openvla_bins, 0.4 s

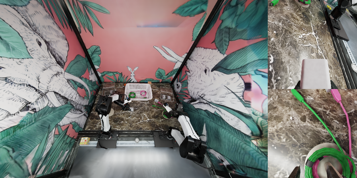R 356 264 848, -23 19 96, 88 -38 28, 37. L -43 223 850, 85 51 11, -8 34 -94, 35. Camera 900, 2 -63 -77

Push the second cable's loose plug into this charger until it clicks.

101 111 157 143 82 98 102 128 128 128 128 128 128 49
